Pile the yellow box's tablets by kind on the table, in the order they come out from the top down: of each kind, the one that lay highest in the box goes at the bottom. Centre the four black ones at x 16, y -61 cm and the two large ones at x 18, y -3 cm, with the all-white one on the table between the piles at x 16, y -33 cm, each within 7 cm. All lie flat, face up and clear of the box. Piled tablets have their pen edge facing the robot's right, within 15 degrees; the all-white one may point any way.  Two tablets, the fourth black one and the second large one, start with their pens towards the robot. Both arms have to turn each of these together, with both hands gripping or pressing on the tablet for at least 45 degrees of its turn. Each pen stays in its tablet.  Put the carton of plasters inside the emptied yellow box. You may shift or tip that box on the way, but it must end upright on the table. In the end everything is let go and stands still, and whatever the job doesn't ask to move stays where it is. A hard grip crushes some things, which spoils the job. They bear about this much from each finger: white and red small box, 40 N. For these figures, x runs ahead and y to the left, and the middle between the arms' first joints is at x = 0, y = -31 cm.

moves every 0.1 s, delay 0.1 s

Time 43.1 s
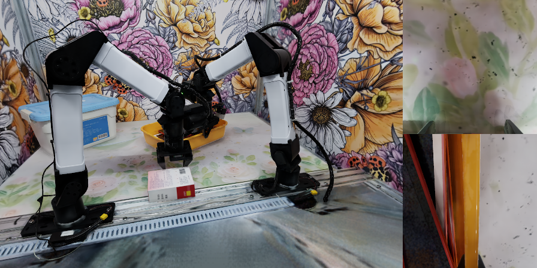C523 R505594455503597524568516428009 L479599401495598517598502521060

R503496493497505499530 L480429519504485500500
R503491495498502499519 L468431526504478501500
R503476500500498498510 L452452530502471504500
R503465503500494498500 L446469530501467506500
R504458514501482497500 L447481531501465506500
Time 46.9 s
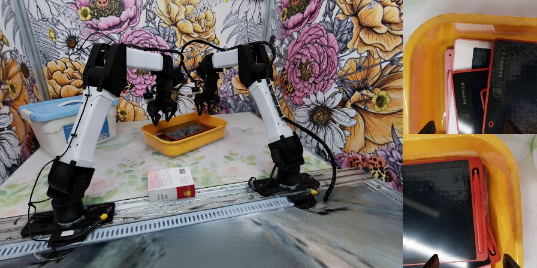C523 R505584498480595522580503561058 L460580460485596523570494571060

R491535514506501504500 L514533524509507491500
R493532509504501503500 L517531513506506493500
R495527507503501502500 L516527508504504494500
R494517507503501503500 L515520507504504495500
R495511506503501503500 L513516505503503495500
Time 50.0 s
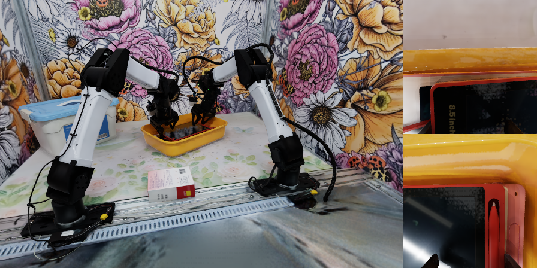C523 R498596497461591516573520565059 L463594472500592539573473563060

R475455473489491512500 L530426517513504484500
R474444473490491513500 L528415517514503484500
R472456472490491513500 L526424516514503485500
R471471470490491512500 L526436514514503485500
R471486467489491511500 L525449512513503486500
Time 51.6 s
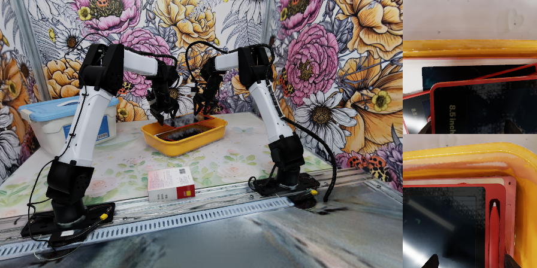C523 R499583496460591509573526563059 L464581471504593537572472563060

R516463453497499514500 L557438486515509488500
R534465443497503513500 L572452480514512488500
R536460449501505514500 L576466478512513488500
R532463455505505514500 L573475479511512488500
R529469456505505514500 L570480479510511487500
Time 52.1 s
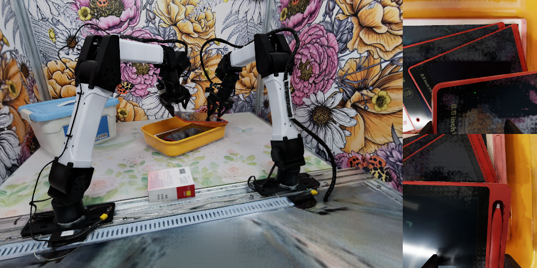C523 R518580480461592508579529555059 L480568461512590542578465552060

R531474456505505513500 L571482480509511486500
R533476457505505512500 L573480481510511485500
R534479456505505512500 L575480481510511485500
R535483456504505511500 L577482480509511485500
R535488454503505511500 L578487479508511485500
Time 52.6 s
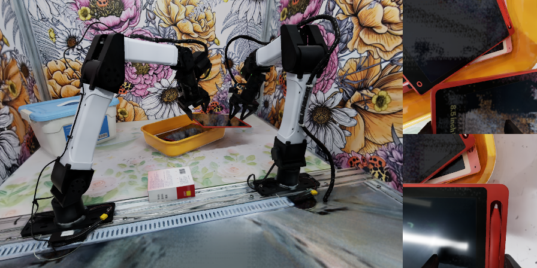C523 R540578463462591516586528542059 L501568448521589541584462539060

R535493451502504511500 L579492481507510485500
R535500448501504510500 L579500483506510486500
R534504447500504510500 L579507483505509487500
R529512447499503510500 L579515482505509487500
R524518448499502511500 L579519482505508487500
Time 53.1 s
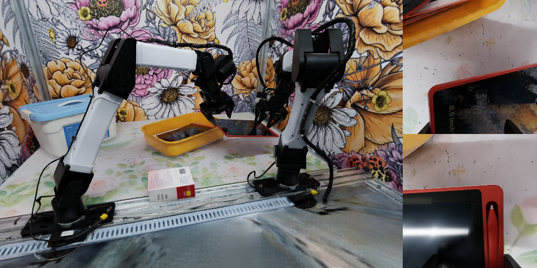C523 R563581447467591525592527527059 L523571436531587538587457526060

R518527450500500511500 L577525483505507487500
R513532453500499512500 L576528485505506486500
R500530464502496512500 L565523493506504485500
R489526476503494512500 L557515499506502484500
R478520486503493513500 L547503506507501482500
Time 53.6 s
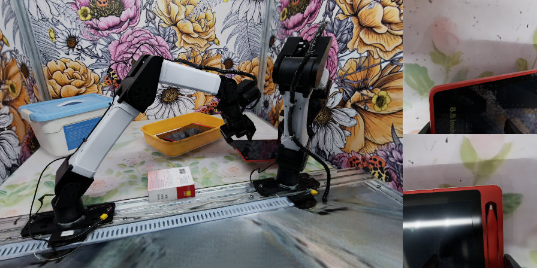C523 R581596432471592526595525517059 L539590426531589532590461519060

R473516489501495514500 L542497510508500481500
R471507490500496515500 L539490510508500481500
R469501489499498516500 L538487509507501482500
R469496488499499517500 L537484508507501483500
R467496486498499517500 L535484507506501484500
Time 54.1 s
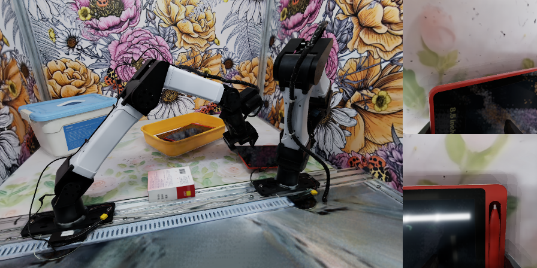C523 R583602432473592528595521522059 L541594426533588533589459519060

R466496484497499518500 L534485506506501485500
R466496484497499518500 L533486506506501485500
R466496484496499518500 L533486506506501485500
R466496484496499518500 L533486506506501485500
R464499484496499518500 L532493506506501485500
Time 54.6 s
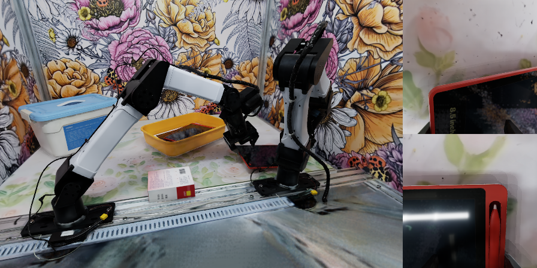C523 R583602433473592529595521523059 L542594426534588534589458519060

R464501484496499518500 L531500506506501485500
R463503483496499518500 L530504506505501485500
R462503483496499518500 L530505506505501485500
R463502484496499518500 L531500507505501485500
R463501484495500518500 L531497507506501485500
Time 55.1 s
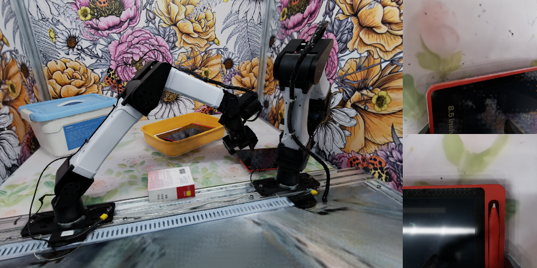C523 R583604433473592530595521523059 L541599426534588534589458519060

R476499489497500513500 L519498505505500491500
R488498494500500509500 L506500502504500497500
R500497498502501504500 L493504500502499504500
R511497503504501500500 L480509497501498509500
R512494504503501498500 L480505496500499508500
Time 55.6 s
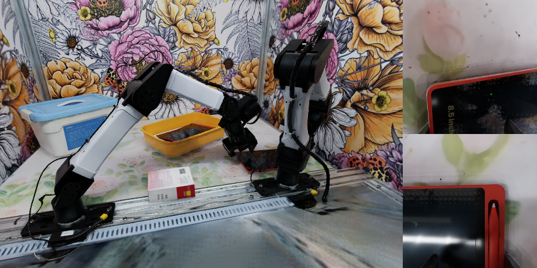C523 R583604433471591531595522523059 L541601426534588535589458520060

R513492504 L479501495500499507500
R509478505501500497500 L478489496500499507500
R505464505 L478478497500499507500
R494444509501498497500 L475457501500497507500
R483432511500498497500 L473437506500496506500
